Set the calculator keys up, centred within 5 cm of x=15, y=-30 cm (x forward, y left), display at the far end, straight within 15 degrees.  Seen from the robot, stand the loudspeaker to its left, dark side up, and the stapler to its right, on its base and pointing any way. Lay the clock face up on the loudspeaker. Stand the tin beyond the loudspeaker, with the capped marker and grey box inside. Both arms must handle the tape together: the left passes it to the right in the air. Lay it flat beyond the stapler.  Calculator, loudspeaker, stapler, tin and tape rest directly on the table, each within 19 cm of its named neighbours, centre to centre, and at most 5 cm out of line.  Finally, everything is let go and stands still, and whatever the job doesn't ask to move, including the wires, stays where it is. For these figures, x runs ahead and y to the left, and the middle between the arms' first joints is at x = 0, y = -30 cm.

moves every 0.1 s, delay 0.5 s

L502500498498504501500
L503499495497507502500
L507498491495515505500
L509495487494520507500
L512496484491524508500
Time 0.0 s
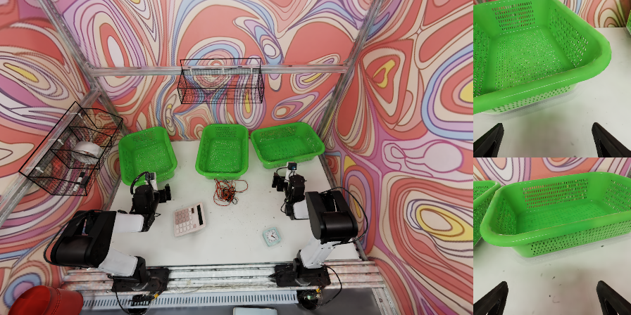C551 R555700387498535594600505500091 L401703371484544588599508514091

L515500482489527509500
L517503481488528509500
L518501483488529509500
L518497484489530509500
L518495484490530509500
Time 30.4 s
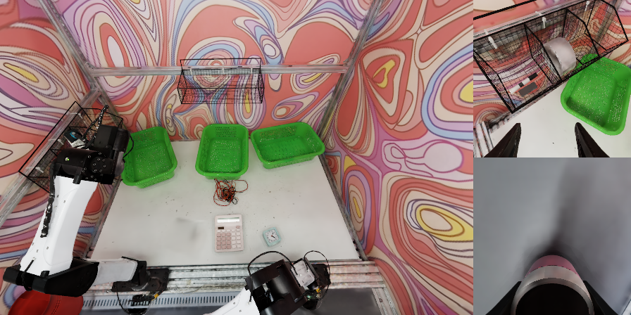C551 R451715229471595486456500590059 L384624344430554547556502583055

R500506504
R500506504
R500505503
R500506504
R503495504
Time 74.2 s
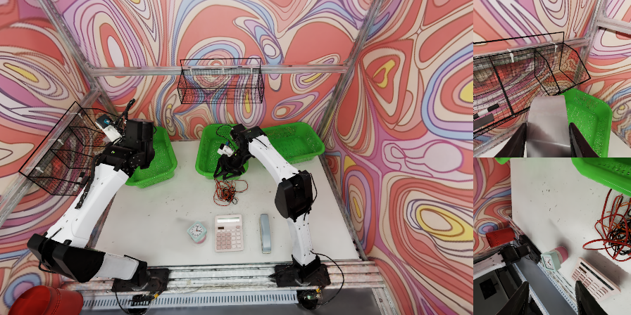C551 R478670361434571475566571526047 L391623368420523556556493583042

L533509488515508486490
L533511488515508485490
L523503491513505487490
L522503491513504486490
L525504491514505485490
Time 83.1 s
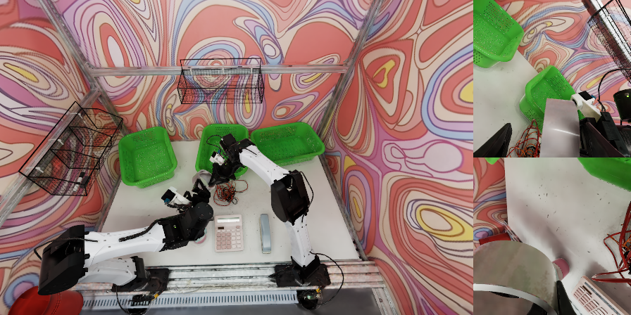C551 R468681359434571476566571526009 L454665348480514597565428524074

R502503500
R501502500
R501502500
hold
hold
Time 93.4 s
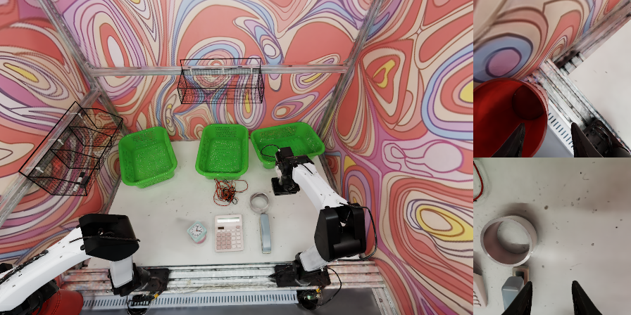C551 R547690354497599516599501511040 L352676265460586533563499578046

R497505501499495500500
R498504502500497501500
R498504502
R498504502
R498502503
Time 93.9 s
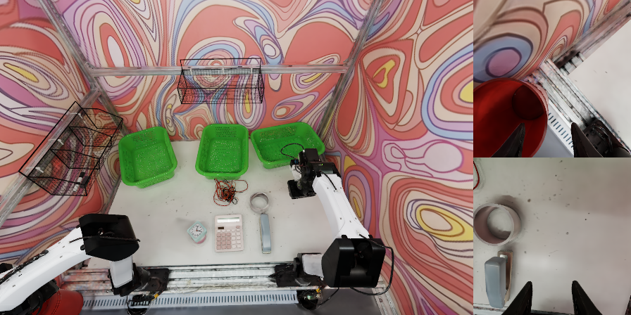C551 R557681348496597524599500516040 L352676265460586533563499578046

R499500504
R500500504
R500500502
hold
hold
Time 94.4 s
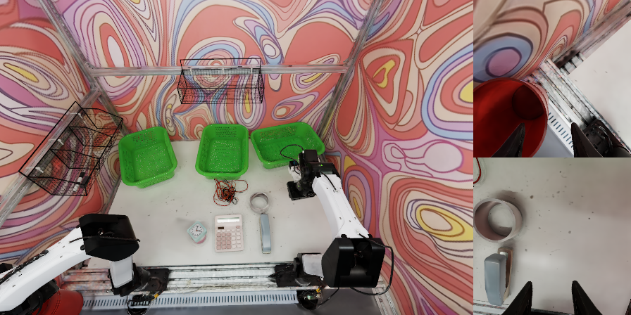C551 R556682347495597523598501519040 L352676265460586533563499578046

hold
L498502500
L497505500
L496506499
L494507499
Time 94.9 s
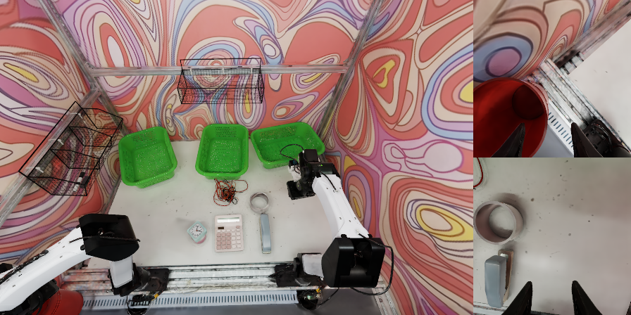C551 R556682348494597524598501520040 L352676265460586533563499578046

L493508499
L493509500
L493510500
L493510499
L493509499
L493510499
L494510500
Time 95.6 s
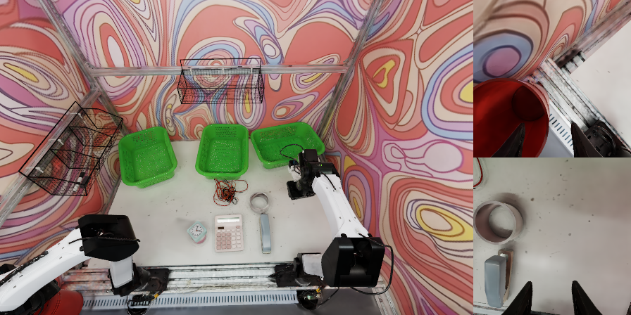C551 R556682348494597524598501520040 L351678265460586533563500578046

L494511501
L495511501
L494510500
L494509500
L494509500
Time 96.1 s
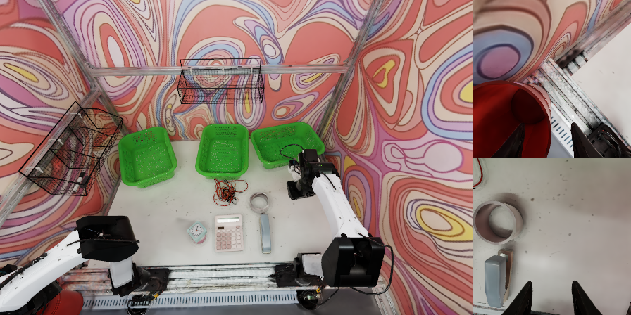C551 R556682348494597524598501520040 L350682265460586532563500578046

L495510501
L495510500
L495507500
L495504499
L496503500501499500460
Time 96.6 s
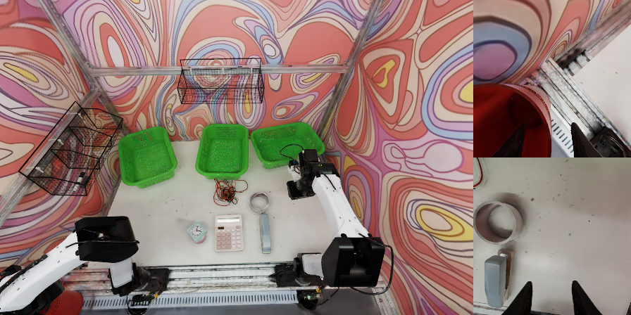C551 R556682348494597524598501520040 L350685265460586532563500578046

L497503500501500499460
L498503500501500499475
L498502501501500499492
L498502501501500499492
L498502501501500499492
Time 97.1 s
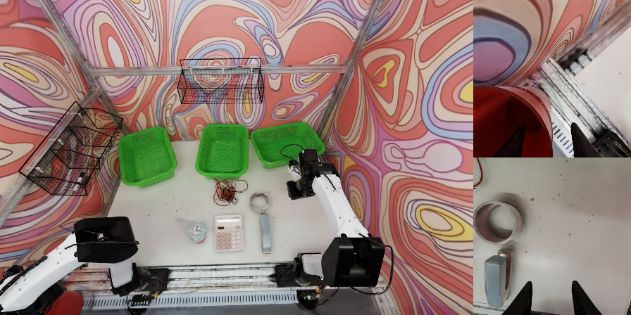C551 R556682348494597524598501520040 L349687265460586532563500578025

L498502501
L498502501
L498502501
L498502501
L498502501
L498502500
L498502501
L498502500
L500493502
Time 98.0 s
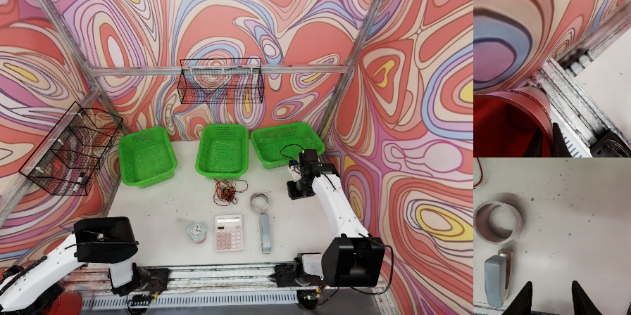C551 R556682348494597524598501520040 L349687265460586532563501578009

L501484503
L507471511501502499492
L512459518501504500492
L520465527500507501492
L528475534501509501492
L532486539501511500492
L533492539502511499492
L534497539502511498492
L534498537501511498492
L524498525501507498492
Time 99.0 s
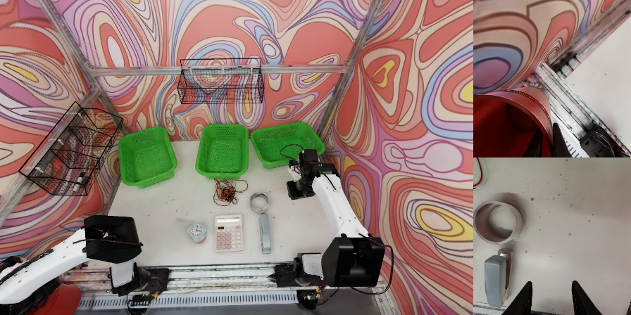C551 R556682348494597524598501520040 L352679271462586534567500574009

L523497522501506498492
L525498523501506498492
L531499530500509499492
L524498522500505499492
L523497519500503499492
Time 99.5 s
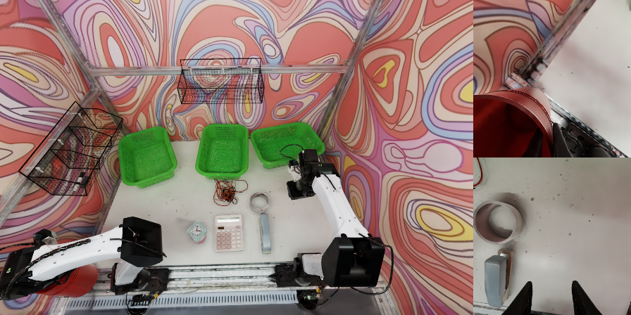C551 R556682348494597524598501520040 L363676287468586541580501560009

L522499520500503499492
L528499526500506500492
L517497518
L512496517501498502492
L510496520501497503492
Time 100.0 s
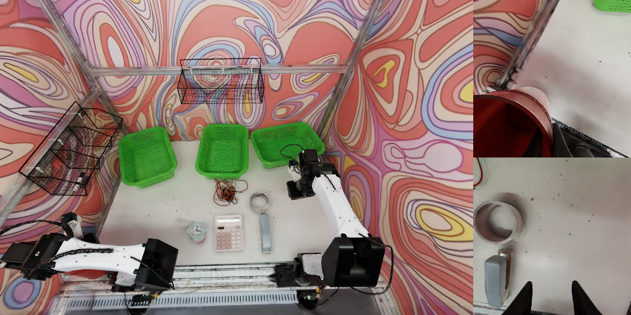C551 R556682348494597524598501520040 L374675298475586545588500548009

L519495529502503504492
L508493521504497504492
L505492522505494504492
L507492525505494504492
L519493533505501504492
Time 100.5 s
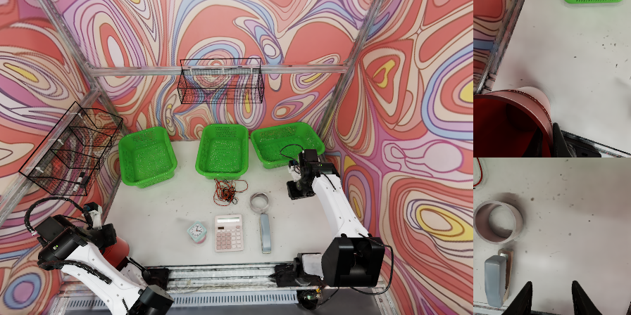C551 R556682348495597524598501520040 L386677306486588546594498533009

L510493527505497503492
L509492527506494503492
L514490528507495503492
L525490533507500503492
L515488528508497502492
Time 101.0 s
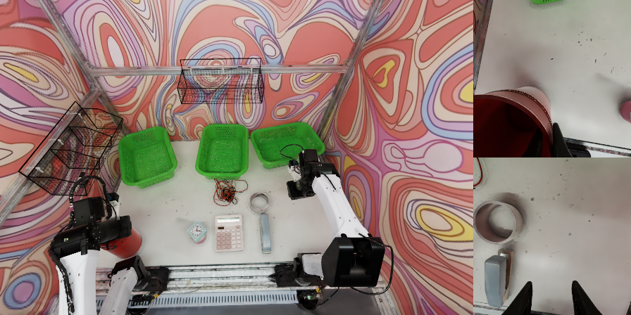C551 R556682348495597524598501520040 L400677315494589546599498516009

L516485528510495501492
L521482529511496501492
L532481532511499501492
L522482528510497500492
L522484528510496500492
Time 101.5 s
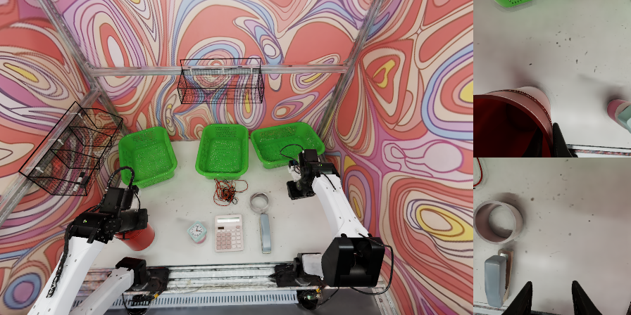C551 R556682348495597524598501520040 L410680322496591542600500509009

L526484528510497500492
L535482530510500500492
L526483527510499499492
L525484527510498498492
L528483528509499499492
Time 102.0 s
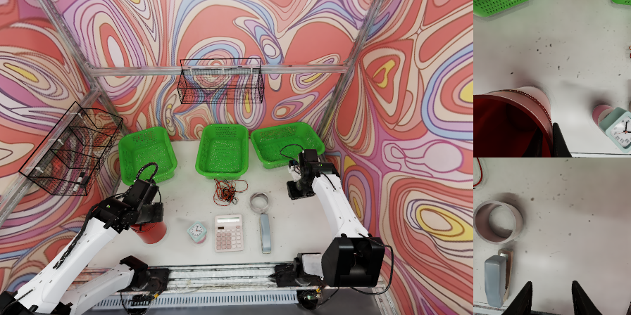C551 R556682348495597524598501520040 L420681328496590543600501507009

L538483531509501499492
L529484527509500499492
L528484526509500498492
L530484526509500499492
L539484530508501499492
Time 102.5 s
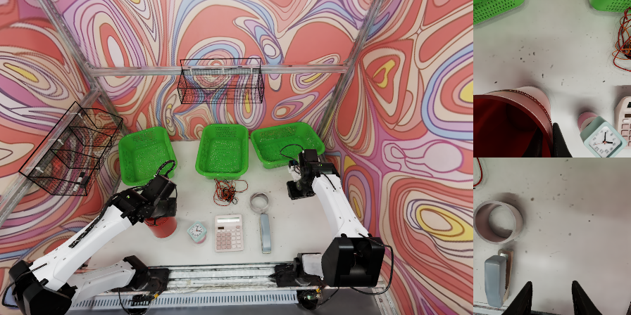C551 R556682348495597524598501520040 L432681334497590543600502502009

L530486525508500499492
L529487525508500498492
L529487525508501499492
L534487526508501499492
L529488524508501499492
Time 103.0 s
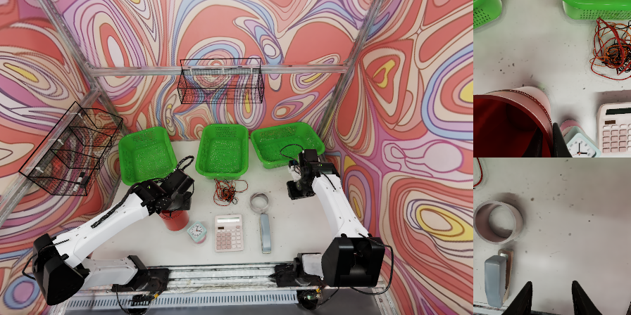C551 R556682348495597524598501520040 L446681341500590544600502496009

L520493520507499499492
L513497517507498499492
L512499516507498499492
L511499515507499499492
L509499514507498499492
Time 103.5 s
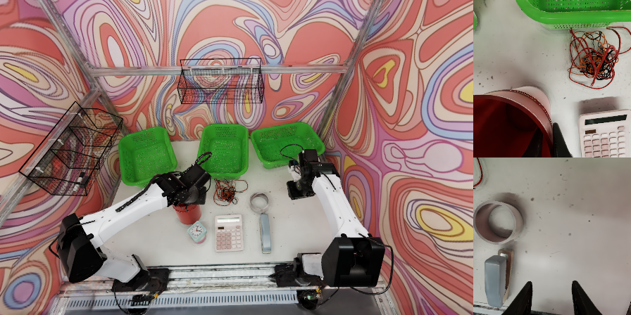C551 R556682348495597524598501520040 L458681347502590544600502492009

L506497513507498500492
L504499511506498500492
L502502509506498501492
L500504509505498501492
L500505508505498501492
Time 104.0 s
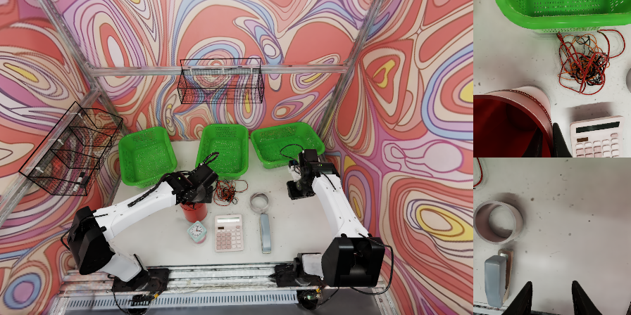C551 R556682348495597524598501520040 L462684349503589545600501491009

L500502509505498501492
L500498510505498501492
L500498509505498501492
L499498508505498501492
L499497508505498501492
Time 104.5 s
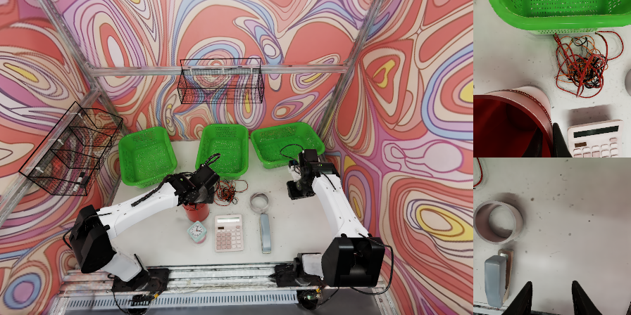C551 R556682348495597524598501520040 L463686349504589546600500491009

L498498508504498501492
L499498506504498501492
L499498505503499501492
L499498503
hold
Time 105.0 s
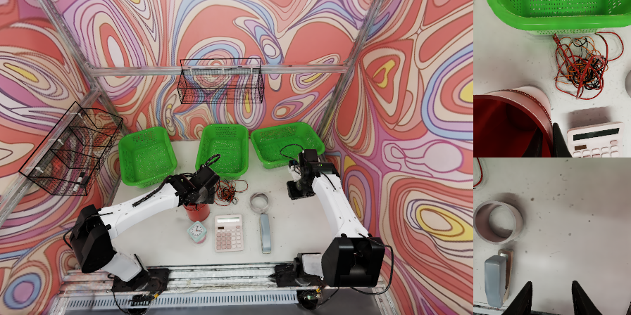C551 R556682348495597524598501520040 L463687350504588547600500492009

hold
hold
hold
hold
L501500500500500500532
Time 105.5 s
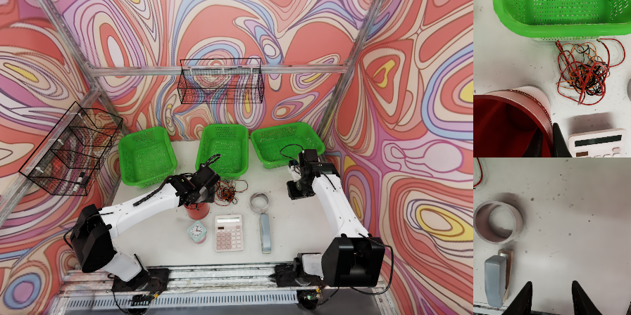C551 R556682348495597524598501520040 L463686352503586550600501493009

L501500500500500500532
L501500500499500500523
hold
hold
hold
L501487499
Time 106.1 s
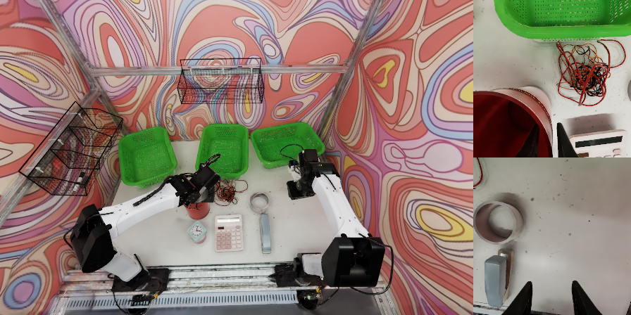C551 R556682348495597524598501520040 L463686352502586551600501494028

L501476499
L492460498
L481452496498501500500
L460454493497502501482
L442455491497503501482
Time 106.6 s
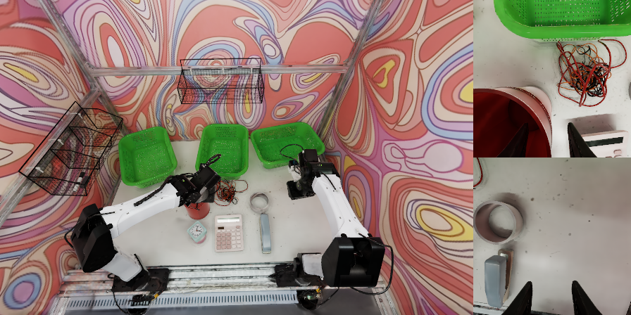C551 R556682348495597524598501520040 L463686352502586551600502494039

L432457488497505501490
L434459487496507501500
L439462487496509502500
L441464487495510501500
L449470486496510501500
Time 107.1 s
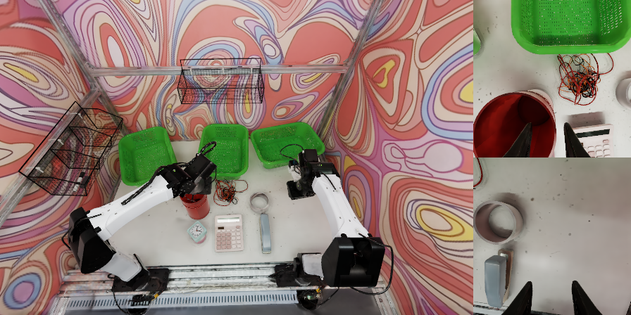C551 R556682348495597524598501520040 L456670354502586552600500495022

L457473485496510500500
L465476485497511500500
L479483487497510499500
L478484489498508499500
L475483491499507499500
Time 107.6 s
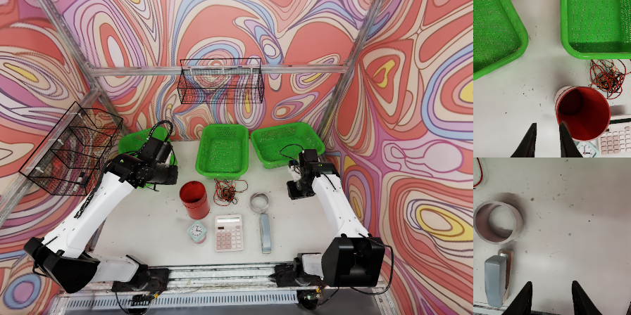C551 R556682348495597524598501520040 L428654354501586550600501495022

L467479494501505499500
L477485495501505499500
L480488497500506499500
L477489500500505499500
L468485503502503499500
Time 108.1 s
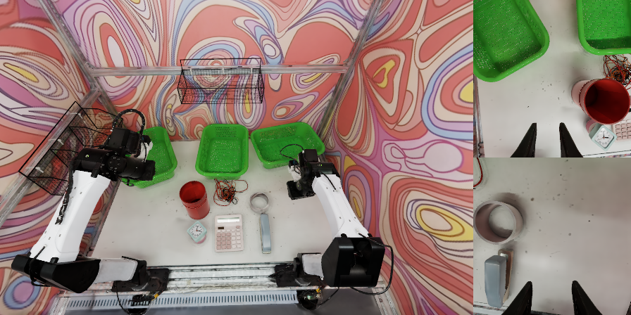C551 R556682348495597524598501520040 L415646351503587549600502491022

L478488501503504499500
L480488501504504499500
L477487504504504499500
L468483507506502499500
L477487506505502499500
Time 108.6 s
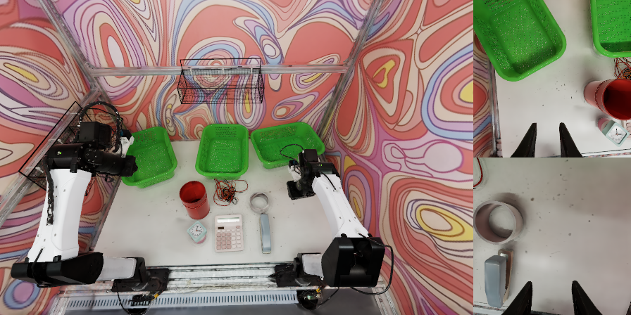C551 R556682348495597524598501520040 L402640352500586550600504493022

L479490505504503500500
L476490505504503501500
L468488507504501502500
L462491505503501505500
L463493505501502507500
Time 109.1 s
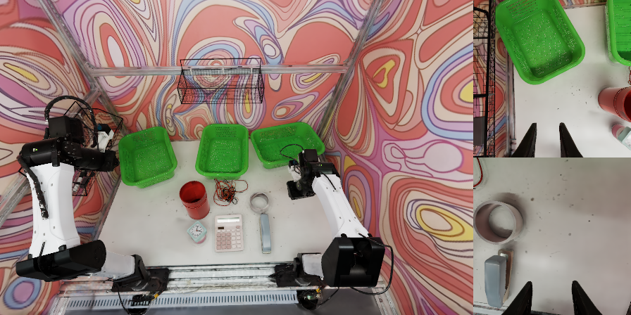C551 R556682348495597524598501520040 L387635354496584554600507497022

L467495503500502507500
L465498502498501510500
L463501499496501512500
L463502497495500512500
L466504498494500511500
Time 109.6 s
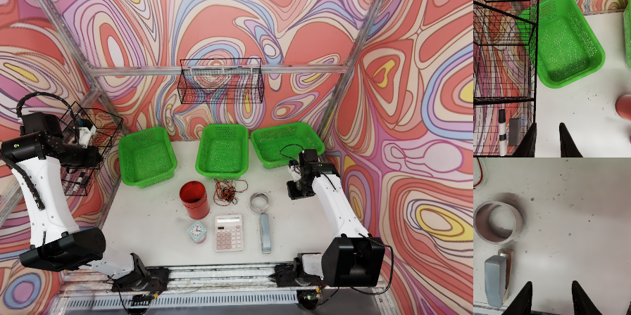C551 R556682348495597524598501520040 L371632356488582556599513501022

L471505498494500509500
L476506498495500507500
L480505497496500506500
L485503498497500505500
L490504499498501502500
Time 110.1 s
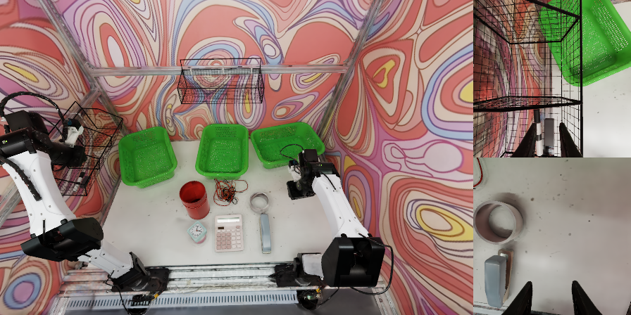C551 R556682348495597524598501520040 L357633356477583551597525502022

L493506500498501500500
L495507500498501499500
L497508500497501498500
L498509499497501497500
L499508499497501497500
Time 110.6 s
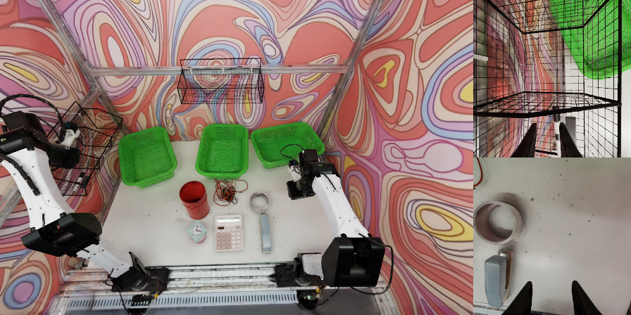C551 R556682348495597524598501520040 L351636356472585545595531500022

L499504498
L500501498
L500499498
L499499498
L500499498
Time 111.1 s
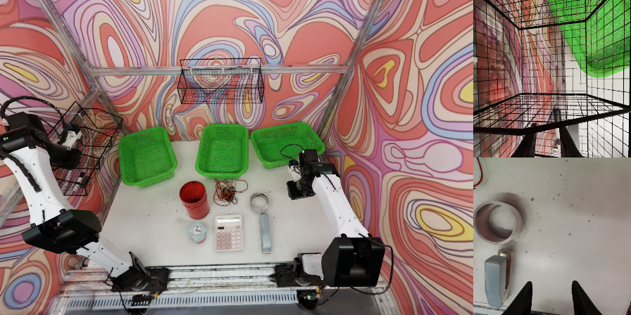C551 R556682348495597524598501520040 L350639356473587542595530499022

L499499498
hold
hold
hold
hold
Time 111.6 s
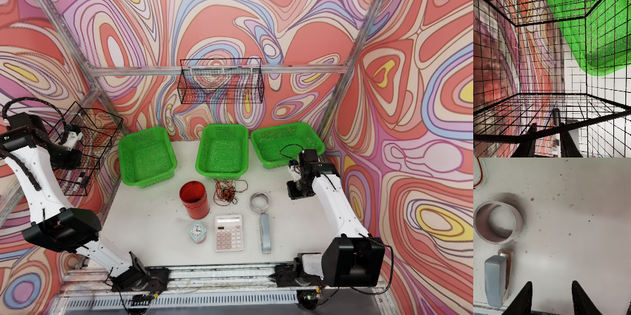C551 R556682348495597524598501520040 L350640356474588541596529498022

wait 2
L501503500
L500506499
L500509499
L500504499
L500498499503500501500
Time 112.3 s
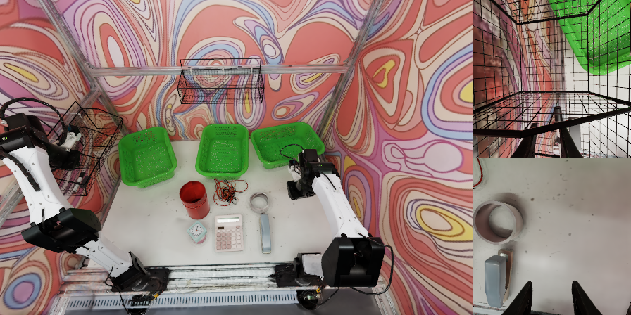C551 R556682348495597524598501520040 L349640355474588540596529498022

L500496499504501502500
L500499498504501502500
L500501498503501502500
L499501499503501502500
L499500500504500502500
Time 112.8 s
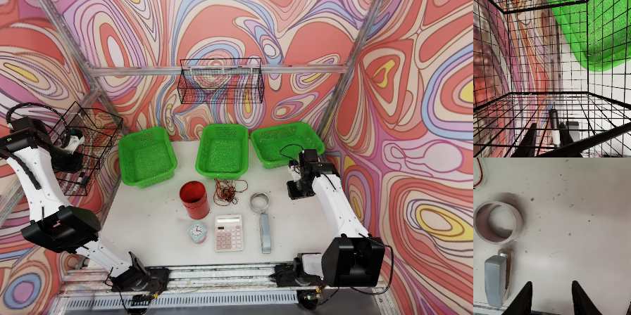C551 R556682348495597524598501520040 L349645355477590537597526497022

L499499500504500502500
L500499500504500502500
L499499501504500503500
L500501500504500503500
L499501500504500503500
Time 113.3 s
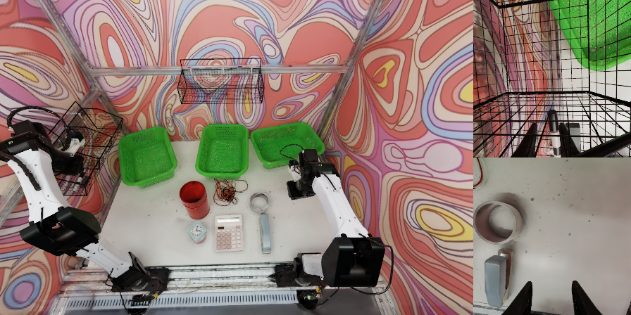C551 R556682348495597524598501520040 L349647354478590537597525496022

L499500501504500503500
L498500501504500503500
L498499501504500503500
L499500500503500502500
L499499500504500503500
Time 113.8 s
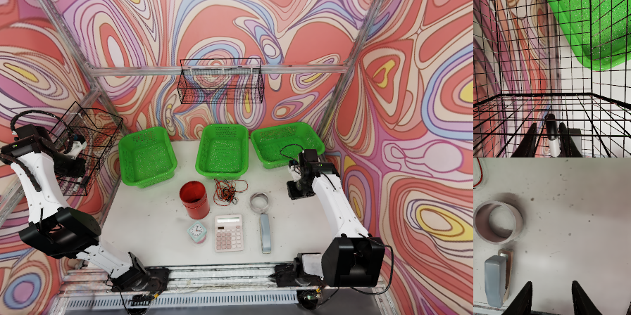C551 R556682348495597524598501520040 L349651354479590537597524496022

L499502500503500502500
L499502499502500502500
L499501498
L499501498
L499501497501499501484
